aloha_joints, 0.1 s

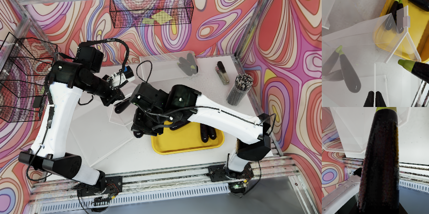R joints 67 99 114 -73 -9 81, 135 84 294, 5 55 -83, -18 -81 -55, 39. L joints -20 90 113 -91 21 42, 274 143 309, 20 -44 -87, -91 -42 1, 1. Camera -114 14 865, 50 -3 -86, -10 -99 -3
[-0.354, 1.578, 1.968, -1.586, 0.361, 0.728, 0.01, 1.171, 1.730, 1.998, -1.276, -0.166, 1.409, 0.44]

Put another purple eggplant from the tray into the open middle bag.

[-0.354, 1.578, 1.968, -1.586, 0.361, 0.728, 0.00, 1.122, 1.725, 1.952, -1.151, -0.232, 1.349, 0.24]
